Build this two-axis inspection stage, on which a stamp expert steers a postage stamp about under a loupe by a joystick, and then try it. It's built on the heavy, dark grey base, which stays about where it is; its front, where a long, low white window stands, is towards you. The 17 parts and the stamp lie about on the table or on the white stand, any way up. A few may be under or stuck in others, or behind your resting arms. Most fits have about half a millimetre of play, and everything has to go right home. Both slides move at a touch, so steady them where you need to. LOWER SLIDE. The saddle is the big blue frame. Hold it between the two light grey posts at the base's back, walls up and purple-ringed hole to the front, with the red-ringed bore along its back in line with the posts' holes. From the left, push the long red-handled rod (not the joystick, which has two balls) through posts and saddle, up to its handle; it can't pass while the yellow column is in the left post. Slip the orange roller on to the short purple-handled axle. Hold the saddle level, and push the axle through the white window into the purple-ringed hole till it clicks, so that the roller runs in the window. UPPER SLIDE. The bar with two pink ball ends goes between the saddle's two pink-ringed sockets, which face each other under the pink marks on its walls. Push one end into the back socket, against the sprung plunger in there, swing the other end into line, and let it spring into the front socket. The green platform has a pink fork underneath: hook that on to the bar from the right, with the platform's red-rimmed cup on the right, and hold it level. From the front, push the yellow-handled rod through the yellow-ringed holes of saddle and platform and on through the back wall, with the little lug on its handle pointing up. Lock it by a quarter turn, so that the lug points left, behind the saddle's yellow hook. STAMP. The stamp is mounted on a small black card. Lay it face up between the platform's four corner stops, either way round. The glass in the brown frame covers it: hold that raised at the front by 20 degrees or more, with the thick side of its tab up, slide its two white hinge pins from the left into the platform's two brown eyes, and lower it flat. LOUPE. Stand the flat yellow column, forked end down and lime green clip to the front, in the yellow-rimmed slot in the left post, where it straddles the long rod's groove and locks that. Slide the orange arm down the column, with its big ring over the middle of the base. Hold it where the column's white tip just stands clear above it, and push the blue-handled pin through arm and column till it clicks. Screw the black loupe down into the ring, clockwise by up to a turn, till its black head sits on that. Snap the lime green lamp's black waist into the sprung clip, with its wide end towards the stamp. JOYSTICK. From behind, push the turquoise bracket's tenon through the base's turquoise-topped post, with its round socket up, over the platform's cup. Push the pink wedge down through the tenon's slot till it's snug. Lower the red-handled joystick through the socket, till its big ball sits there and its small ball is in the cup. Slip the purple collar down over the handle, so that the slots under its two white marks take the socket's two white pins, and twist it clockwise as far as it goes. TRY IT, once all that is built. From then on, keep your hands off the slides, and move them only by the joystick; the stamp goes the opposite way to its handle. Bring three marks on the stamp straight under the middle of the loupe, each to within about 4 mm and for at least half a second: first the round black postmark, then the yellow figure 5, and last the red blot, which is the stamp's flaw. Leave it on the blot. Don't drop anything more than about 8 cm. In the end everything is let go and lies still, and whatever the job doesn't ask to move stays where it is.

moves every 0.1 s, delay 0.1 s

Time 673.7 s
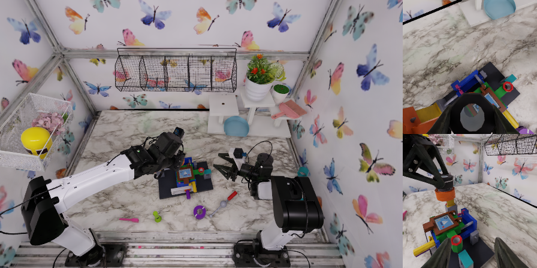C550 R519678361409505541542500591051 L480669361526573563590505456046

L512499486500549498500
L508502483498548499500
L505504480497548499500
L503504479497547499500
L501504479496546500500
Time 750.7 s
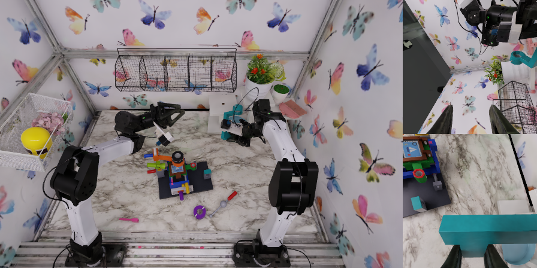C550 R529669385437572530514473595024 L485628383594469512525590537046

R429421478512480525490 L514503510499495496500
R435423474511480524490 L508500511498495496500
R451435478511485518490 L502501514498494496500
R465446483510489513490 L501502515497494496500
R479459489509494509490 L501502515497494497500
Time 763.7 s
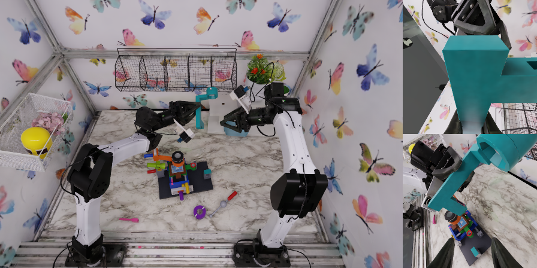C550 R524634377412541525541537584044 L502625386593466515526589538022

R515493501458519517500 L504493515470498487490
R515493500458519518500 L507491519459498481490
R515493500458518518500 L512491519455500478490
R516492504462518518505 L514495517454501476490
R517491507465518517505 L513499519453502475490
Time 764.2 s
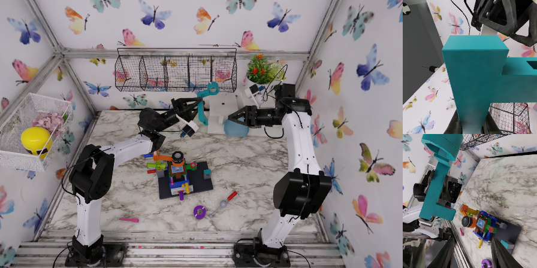C550 R531632378412536530547576545045 L504621389587459527541591507022

R505496506475512512500 L512506520453502474490
R492500504484505508500 L511510521454503474490
R489501502492501505500 L511514520455503473490
R490500500495500503500 L511517520456504472490
R493497499 L511522519457505471490
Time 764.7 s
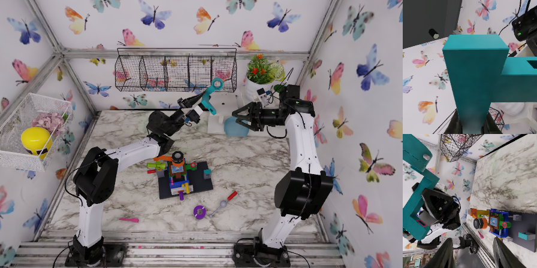C550 R534633380412534532541589518048 L508616391574451546566565463022

R494496499 L511525519458505471490
R494496498 L510528517459505470490
R494496497 L510528516460505469490
R495496497 L509528513462505467490
R497496497 L509528512464505466490
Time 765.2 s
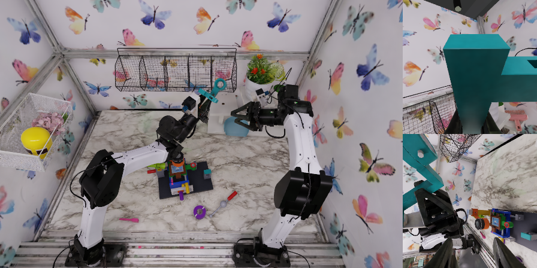C550 R533633380411534532540590516048 L511616392559450563577513438022

R499496498 L508530509466505466490
R500496498 L508532508467505465490
R500497498 L507533506469504464490
R500498499 L507534505470504463490
L507535502472504462490
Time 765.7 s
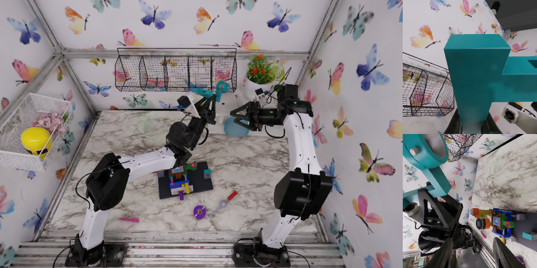C550 R532632379411533532540590516048 L513619392541454579565454439022

L506536501473503462490
L505537498475502462490
L505538497476501461490
L504539494478501460490
L504540493479500460490
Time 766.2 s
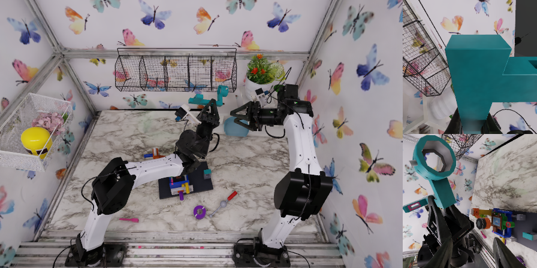C550 R532632379411533532540590516048 L513623388522462590526413457022

L504542491481499460490
L504542489482498460490
L505542486484497462490
L505542484486497464490
L511537487490499477490
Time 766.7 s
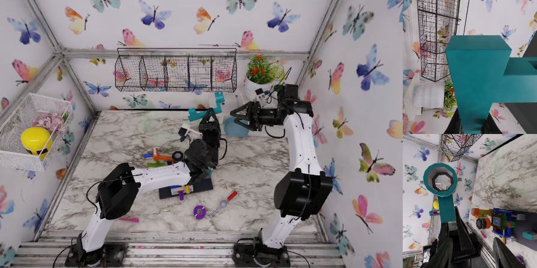C550 R532632379411533532540590516048 L512629383504472596479406474022

L516532490493501489490
L516528497495502499490
L514526500496502504490
L512524502497502506490
L512523502497502507490
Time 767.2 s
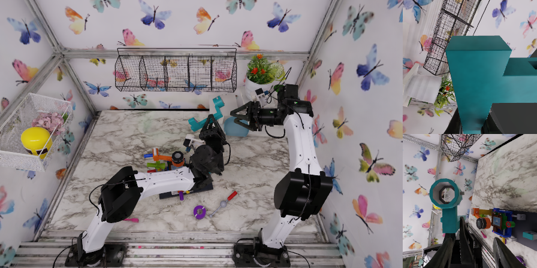C550 R532632379411533532540590516048 L513632378497479598455413480022

L513523502498502508490
L513523502498502508490
L512522502498501508490
L509515501498501507490
L506506499499501504490
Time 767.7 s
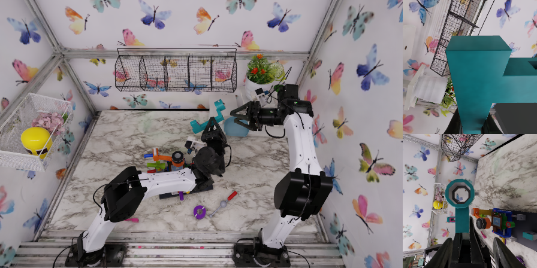C550 R532632379411533532540590517048 L515637378498481598458411482022

L502498499
L501496500
L500496500
L500496500
L499496500
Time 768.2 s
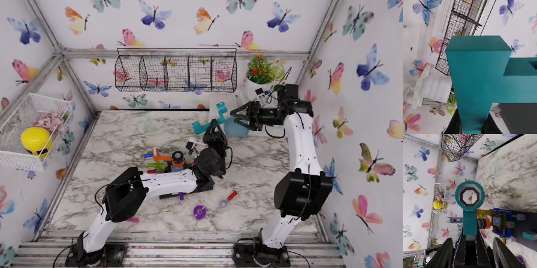C550 R532632379411533532540590517048 L516639378499481598461410483022

L499497500
L499497500
L499497500
L499497500
L499498500
L499498500
L499498500
L499498500
L499498500
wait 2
R494499506502501501500
R489497512503502501500
R486500509502501501500
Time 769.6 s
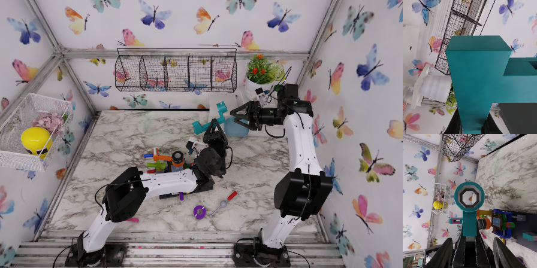C550 R532631380411533532540590517048 L516638378499481598460410482022

R487504502500500500500
R489503504500502500500
R490501508501503500500
R493500509501504500500
R493501509501504499500
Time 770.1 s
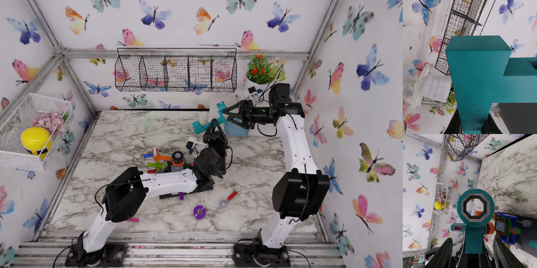C550 R526632382410530531537591520048 L516638378499481598460410482022

R493503507500504499500
R493504505500503499500
R493505503499503498500
R495505501499503498500
R495507500499502498500
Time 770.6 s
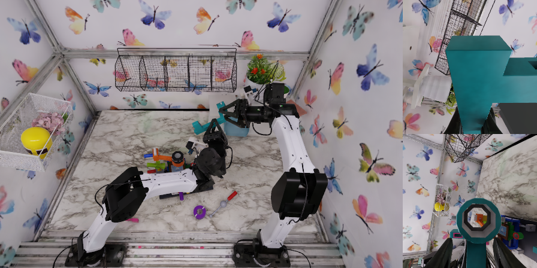C550 R522633384410530531537591520048 L516638378499481598460410482022

R495508499499502498500
R497507500499502498500
R499504500500502498500
R501502501500503498500
R501502501500503498500
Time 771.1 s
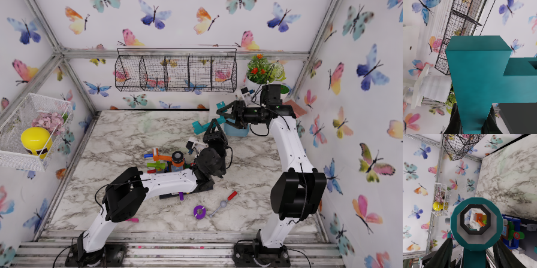C550 R520634384410531530537591519048 L516638378499481598460410482022

R502502501500503498500
R501502500
R501501500500502499460
R501501500500501499460
R500500501500501500471
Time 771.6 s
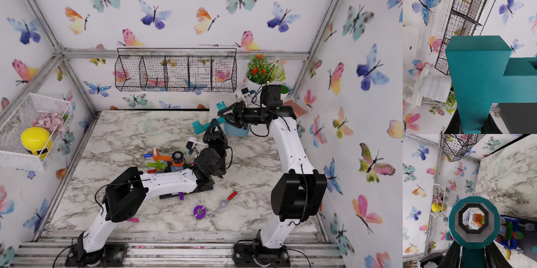C550 R520635384411532532539590518026 L516638378499481598460410482022

R500500501500500500479
R500501501500500500479
R500500501500500500479
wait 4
L499500500500500500521
L499500500500500501521
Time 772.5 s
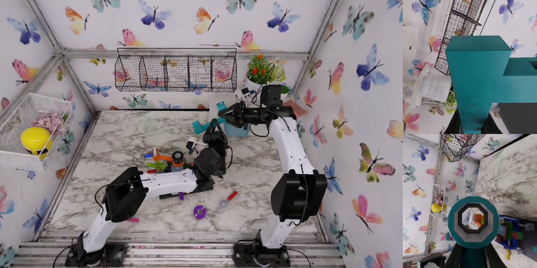C550 R520635384411532532539590518022 L516638378499481598460410482023

L500500500500500501518
hold
L501504500
L501504500
L501504500
L501504500
L501504501
L501504501
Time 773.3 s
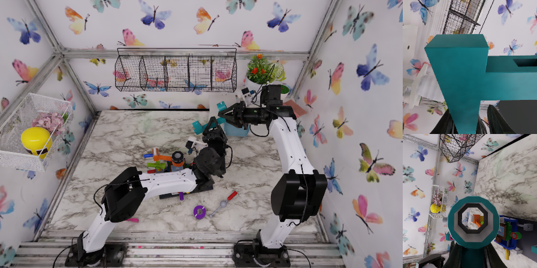C550 R521635384411533533540590518022 L516637378499481598460410482041

L501504501
L501504500
L501504500
L501504500
L501504501
L501504501
L501504500
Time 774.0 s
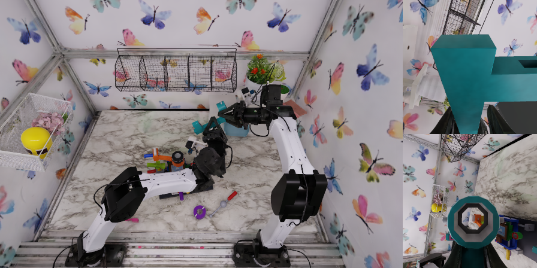C550 R520635384411532532539590518022 L516637378499481598460410482041

L501504500
L501504500
L500504501
L500503501
L501503500
L501502500
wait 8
L499500490501500500500
L497499479503499500500
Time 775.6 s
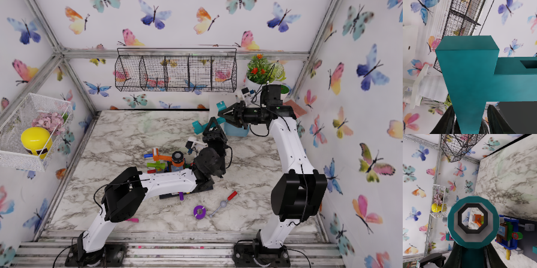C550 R520635384411532532539590518022 L516637378500481598460410482041

L504500470503502507500
L511497464503505513500
L516491468504509527500
L517484473505513538500
L513475478508515542500
